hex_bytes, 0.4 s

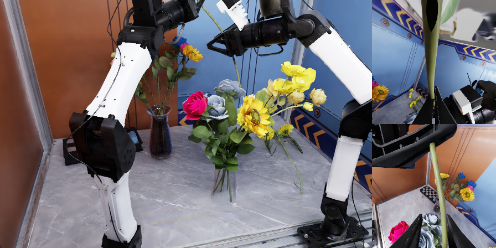R 82 198 837, -80 28 52, 50 -16 85, 45. L 38 88 845, 67 -26 69, 60 -34 -72, 3. Camera 721, 0 48 88, 100 0 0

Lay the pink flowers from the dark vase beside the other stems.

80080380780080080084C7EC7E980B7F97EC7F7FFF
